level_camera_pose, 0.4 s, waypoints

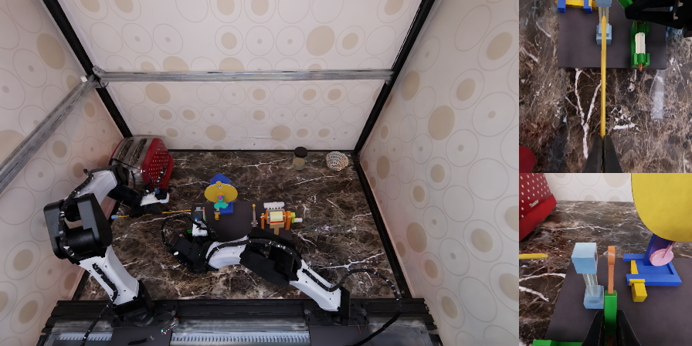R -211 824 420, -7 39 92, 100 0 8, 9. L -385 778 448, 50 86 4, 8 -1 -100, 3. Camera 885, 0 77 64, 100 0 0
R447706355493539592600500508009 L404694362550586504508499400003

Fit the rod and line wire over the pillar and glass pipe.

R447706355493539592600501508000 L407694362549587503508500400000
